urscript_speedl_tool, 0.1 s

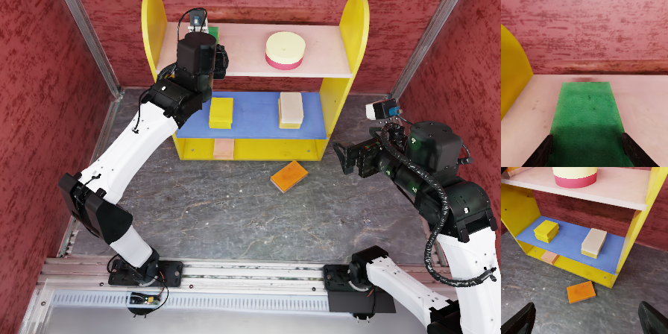R 238 522 397, -37 42 83, 91 0 40, 90. L -104 479 632, -4 22 97, 100 1 4, 56. Camera 923, 2 85 53, 100 -2 0

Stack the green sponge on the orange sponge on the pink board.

speedl(in_tool([0.000, 0.000, 0.000, 0.00, 0.00, 0.00]), a=5) # right
rq_move(0) # right
speedl(in_tool([0.000, 0.000, 0.000, 0.01, -0.05, 0.03]), a=5) # left
rq_move(130) # left
